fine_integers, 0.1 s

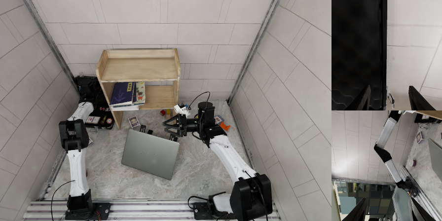R 279 -72 332, 1 99 -11, 17 -11 -98, 59. L 720 367 240, 99 -3 -13, 13 -1 99, 53. Camera -120 -64 909, 65 -1 -76, 0 -100 0
27853,-7219,33180,-16812,-1399,-1370,5916,72030,36673,24001,13199,12751,11286,5284

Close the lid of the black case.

27843,-7220,33182,-16808,-1405,-1363,5952,72909,36690,23291,13288,12878,11173,5302
